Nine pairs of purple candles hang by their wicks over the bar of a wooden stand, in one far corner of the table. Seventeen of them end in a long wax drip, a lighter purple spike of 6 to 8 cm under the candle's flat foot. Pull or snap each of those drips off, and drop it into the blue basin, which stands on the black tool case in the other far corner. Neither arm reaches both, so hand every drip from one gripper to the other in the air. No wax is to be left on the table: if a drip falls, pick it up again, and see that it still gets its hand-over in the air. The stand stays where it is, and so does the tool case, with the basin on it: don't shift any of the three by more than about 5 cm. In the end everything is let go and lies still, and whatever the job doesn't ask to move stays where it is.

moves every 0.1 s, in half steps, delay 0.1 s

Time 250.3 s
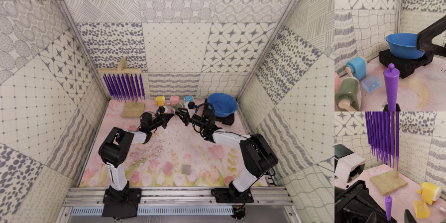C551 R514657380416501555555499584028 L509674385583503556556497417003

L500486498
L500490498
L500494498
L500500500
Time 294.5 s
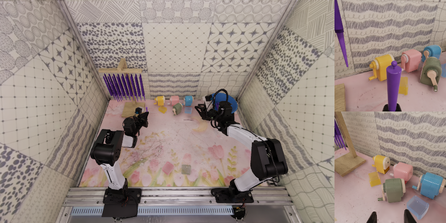C551 R544662393434521572574505567027 L469681395548505588588497452004

R363466425530456521500 L673438444510570498497
R381480442521466516500 L658434451512560498497
R395498453512476512500 L640444457508552498497
R425510468505486507500 L601464466504536499497
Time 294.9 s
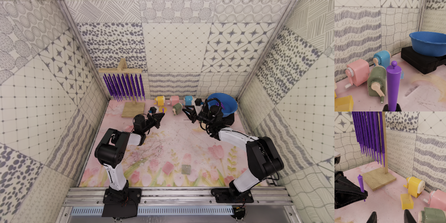C551 R523656384419504558558500582027 L497675388574503567567497426004

R445508480501494506500 L573478476502526502497
R474504493 L538494485502514502497
R487504498 L517496491502508502497
R496502501 L503490495504504501497
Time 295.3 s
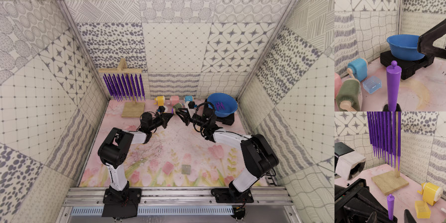C551 R514657380415502553553499585027 L509673385582503557557496418004

R496504499 L501486496506504499497
R494506499 L501484496508504498497
R494506499 L501480496508504498497
R496506499 L501480496508504498497
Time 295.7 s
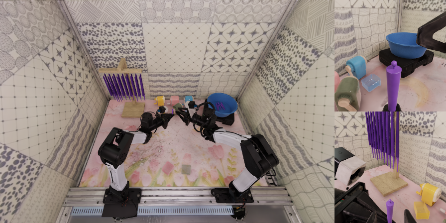C551 R514656380416501554554499584027 L509674384583504556556496417004

R498506498 L502482498508502498497
R500504498 L500484498506502499497
R500504498 L498486500
R500504498 L498488500
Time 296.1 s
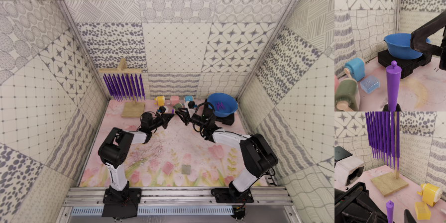C551 R514656380416500554554500584027 L510673384584503555555497416004

R500506498 L498490500
R500506498 L496492501
R500506498 L496492501
R500506498 L496494501
R500506500 L496494501
R502506500 L498494500
R502504500 L498494500
R502504500 L498496500
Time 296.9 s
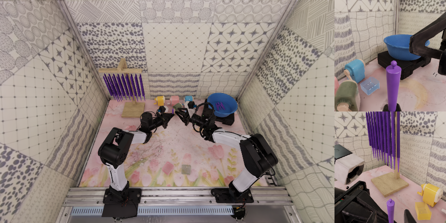C551 R513656380416501554554500584027 L509672384584502555555498416004

hold
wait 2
R489502506
R476504513
R460508524
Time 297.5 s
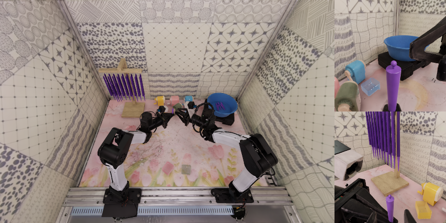C551 R513658380416502554554501584027 L509671384584502555555498416004

R449500532
R455490531507502503500
R465488527509502502500
R479482518509502502500
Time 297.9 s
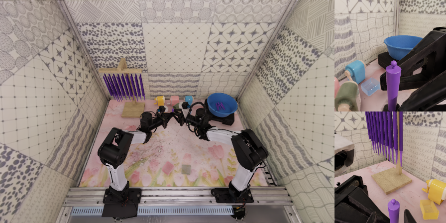C551 R506663384416504553553502585027 L509671384584502555555498416004

R488478512509502502500
R491480508507500503500
R493480505507500503500
R493480505507500503500
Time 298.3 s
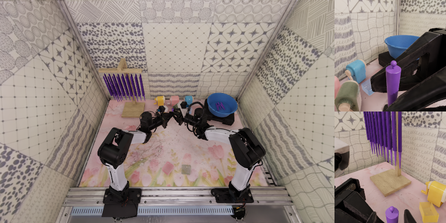C551 R505663385416503554554502584027 L509672384583502555555498417004

R493480505
R495480505
R496484503
R500492502502500502472
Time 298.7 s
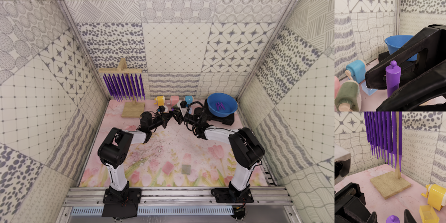C551 R504661386416502554554501584027 L509672384583502555555498417004

R500498500500500500472
R500500498500500500490
R498500498500498500493
R498500498500498500493
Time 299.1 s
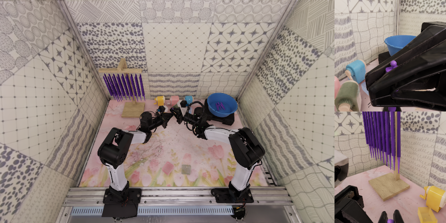C551 R504661386416501555555500584008 L509671384584502555555498416004

R498500498500498500493
L500500498500500500519
L498500498500500500519
R520500510 L477500494500496500514
R543500520 L453502491
R585498539498506498493 L411506495500484500500
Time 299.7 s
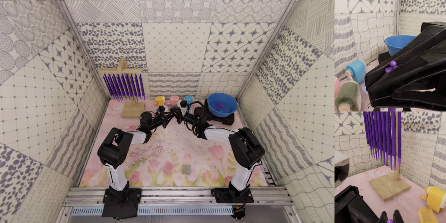C551 R505660386416501554554500584008 L508671384583502555555498417022

R620498554495514497493 L378510503500472500500
R648496559493526495493 L354516516500460500500
R657494553489532494492 L344516528500452500500
R661488544488538492492 L339518539500442500500
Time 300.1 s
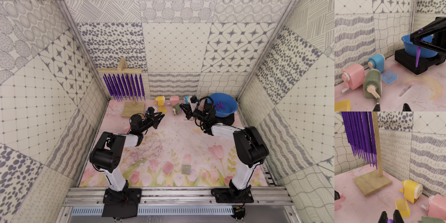C551 R523661397422502563563501578008 L489672385575501567567498426022

R664490539486542490493 L334520548500436500500
R669500541482546489492 L335522552498432500500
R672510544480550490493 L332522557498430500500
R676510547480554490493 L331528561498430498500
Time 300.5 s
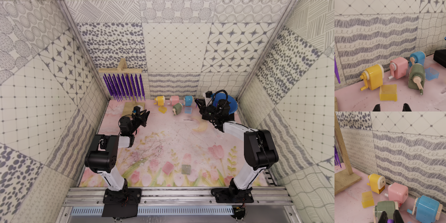C551 R549659406437508578578502563008 L464672393550500586586500450022

R677502549482554489493 L329538566496432499500
R677498549484554489492 L331542573493436497500
R677504549484552489493 L331536575495440497500
R664520546482546491493 L349530570498454498500
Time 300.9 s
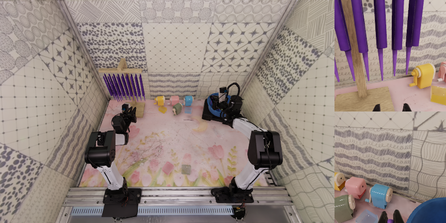C551 R576658414461515591592501540008 L439675403520500598598500480022

R651540544480540494492 L366532565495468497500
R614548531481528496492 L399534548493482497500
R585540520483520497492 L428536536491492496500
R548526507489512498493 L463540519489498496500
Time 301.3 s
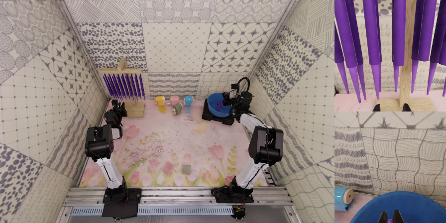C551 R598660422479521595598500522008 L418674413502497600600501498022

R527512501494508499492 L486544513489500496500
R516510497494504499492 L497546507489502494500
R514510497494504499492 L499544504489502496500
R514510497494504499493 L497542505489500496500
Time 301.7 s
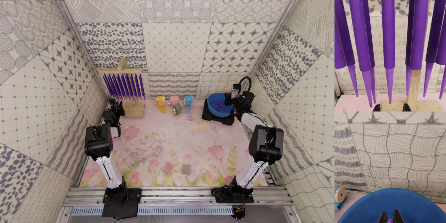C551 R601661423481523595598500520008 L416675414501497600600501499022

R512510498496504499492 L497540505489500496500
R512510498 L497536505491500496500
R510506498 L496522503493500497500
R508506498 L498508500
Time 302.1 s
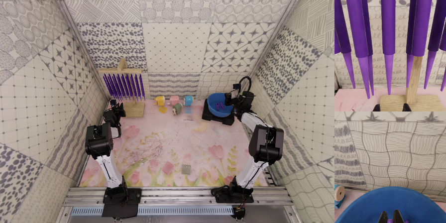C551 R602662423481525595598500519008 L416679414502501600600500498022

R506504499 L498498500
L498494498
L498496498
L498496498
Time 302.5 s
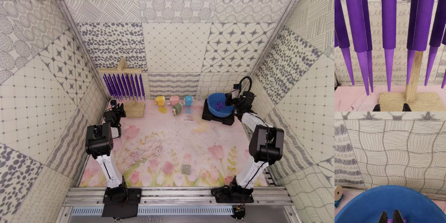C551 R603662423483525595598500518008 L416680415502502600600499498022

L498496500
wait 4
R497522505492500500492 L500498520
R498542509484500499492 L500498541
R494570513471500495493 L500502553
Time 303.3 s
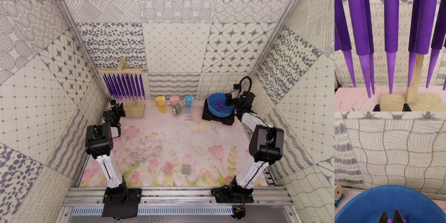C551 R603664423483526595598500518008 L415679416502501600600499498022

R495586517460500493492 L504516554
R495586515460500492492 L506526533493498497500
R490584512462500493492 L509526517491500498500
R486564503473498495492 L511524504493500497500
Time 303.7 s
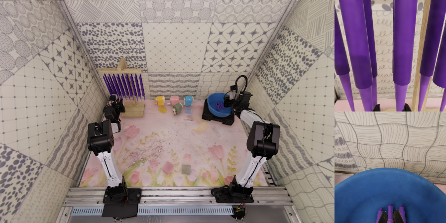C551 R604676426485542589599500517008 L414677423502499600600500498022

R487542498483498497492 L509520502
R489520496491498498515 L507516503496498499495
R490504500498498498515 L509516502496498499495
R490498502500498500512 L507516503496500499480
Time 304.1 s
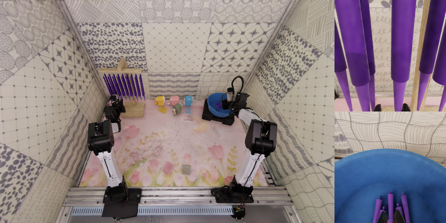C551 R604683426486551585599500517016 L414678423502500600600499498019

R488496502 L504514501496500499483
R481480498500498500506 L500510500498500500495
R472464491500498500506 L498510500
R451442479 L500520500
